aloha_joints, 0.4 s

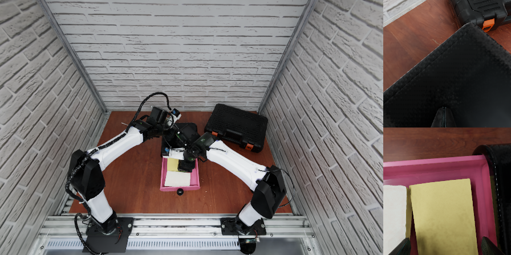R joints 45 90 81 -56 -12 -41, 239 -15 184, 13 43 -90, 99 -6 11, 68. L joints -32 103 88 -33 5 6, 412 27 201, 52 -44 -73, -65 -76 -1, 0. Camera -116 -56 882, 63 -1 -78, 0 -100 1
[-0.556, 1.792, 1.543, -0.568, 0.087, 0.113, 0.00, 0.788, 1.573, 1.406, -0.979, -0.210, -0.712, 0.73]

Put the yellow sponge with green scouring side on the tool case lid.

[-0.556, 1.806, 1.535, -0.618, 0.078, 0.110, 0.00, 0.784, 1.589, 1.425, -0.984, -0.221, -0.701, 0.75]
